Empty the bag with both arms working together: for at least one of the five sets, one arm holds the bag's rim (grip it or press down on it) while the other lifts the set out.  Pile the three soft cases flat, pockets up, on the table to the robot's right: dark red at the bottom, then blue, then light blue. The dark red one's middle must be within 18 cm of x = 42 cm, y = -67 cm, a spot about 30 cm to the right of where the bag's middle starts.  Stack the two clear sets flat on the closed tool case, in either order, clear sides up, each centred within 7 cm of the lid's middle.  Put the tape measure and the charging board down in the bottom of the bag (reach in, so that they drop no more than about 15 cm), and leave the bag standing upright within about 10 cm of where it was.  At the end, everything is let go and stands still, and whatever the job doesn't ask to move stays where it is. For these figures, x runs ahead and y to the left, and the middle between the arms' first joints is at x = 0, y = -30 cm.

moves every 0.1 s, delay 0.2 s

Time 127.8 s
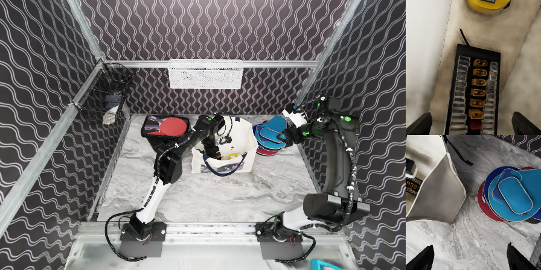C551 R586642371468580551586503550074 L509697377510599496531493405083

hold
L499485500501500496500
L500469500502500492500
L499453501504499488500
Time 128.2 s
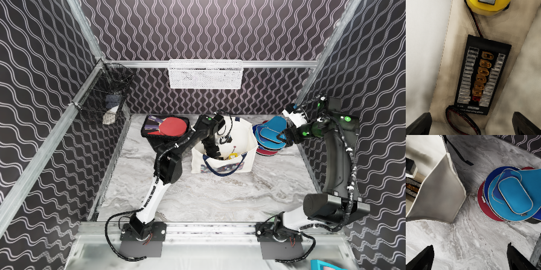C551 R586642371468580551586503550074 L510696377510599496531493405083

L498439502506499485500
L497432501507499484500
L498433500508500484500
L498435501513502486500
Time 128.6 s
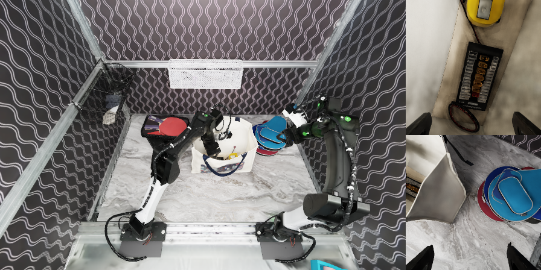C551 R586642371468580551586503550074 L510686378521598500531493405083

L498436503519504489500
L489434506524501492500
L481432510527498493500
L463444509521489496500
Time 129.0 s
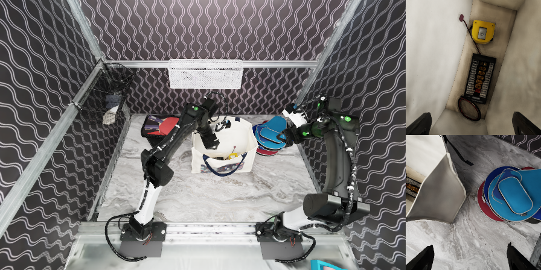C551 R586642371468580551586503550074 L510667378534593512529501404083

L450456509514483498500
L439471507506477497500
L436479503501473494500
L436483497499473488500
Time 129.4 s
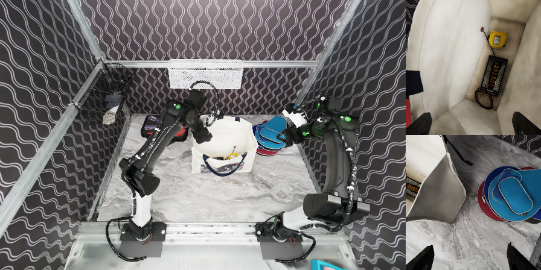C551 R586642371468580551586503550074 L499649378537587531537517409083

L438480494500474483500
L440482493502476478500
L444485493503478475500
L467490498503486481500
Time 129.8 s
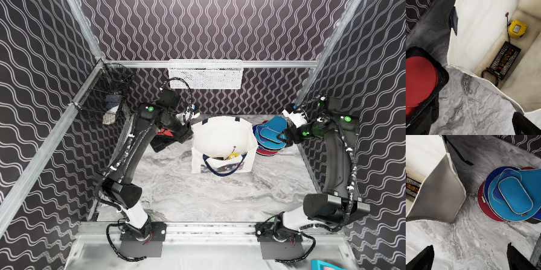C551 R586642371468580551586503550074 L476645375535585539562510423084

L490492504503494488500
L507494509503500493500
L508500508502501496500
L505501507501500497500
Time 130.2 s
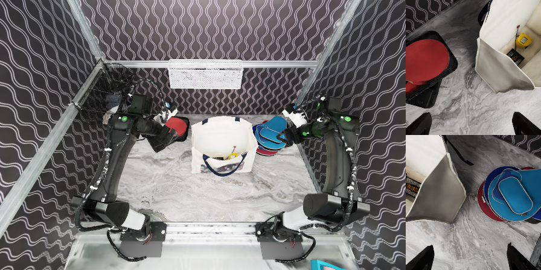C551 R586642371468580551586503550074 L463641372540579547575500434084

L504502507
L503503506
L502504504
L501503503
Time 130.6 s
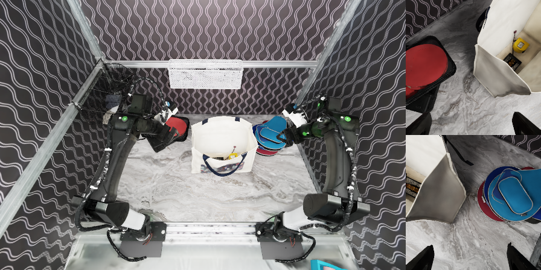C551 R586642371468580551586503550074 L465641373543577548575499434084

hold
hold
hold
hold
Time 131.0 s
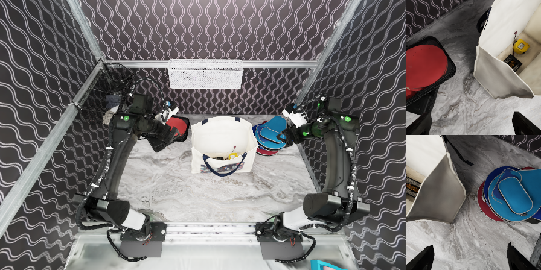C551 R586642371468580551586503550074 L465642374543577547575498434084

hold
hold
hold
hold
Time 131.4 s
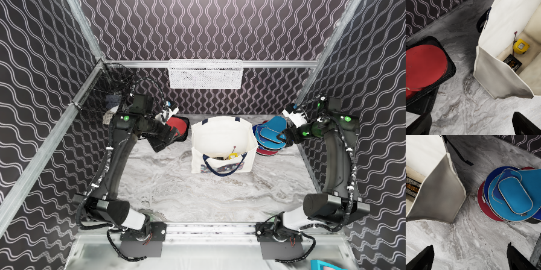C551 R586642371468580551586503550074 L465642374543577547575498434084

hold
hold
hold
hold
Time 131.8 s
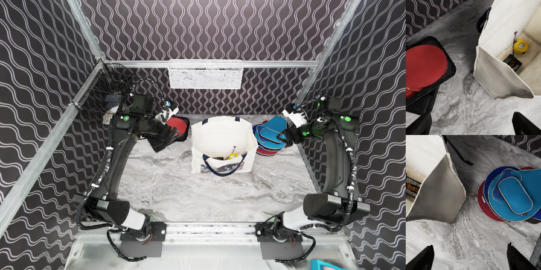C551 R586642371468580551586503550074 L465642374543577547575498434084

hold
hold
